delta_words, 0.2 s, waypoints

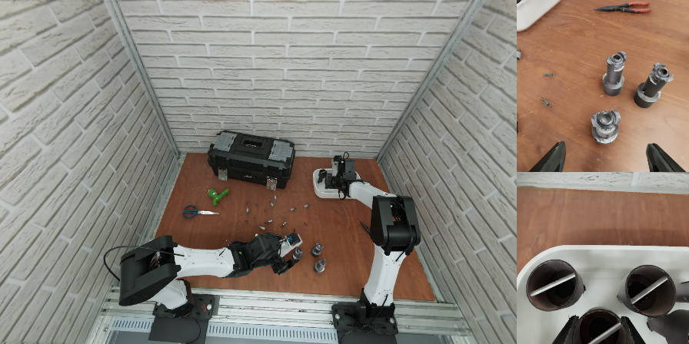R 347 795 618, 1 72 70, 100 1 -3, 37. L 113 766 262, 76 57 31, 38 0 -93, 63. Camera 870, -1 77 64, 100 1 0

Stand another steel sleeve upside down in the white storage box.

R right 1 down 2 near 2 tipaway 0 open 13 L right 6 away 2 tipaway 0 close 1
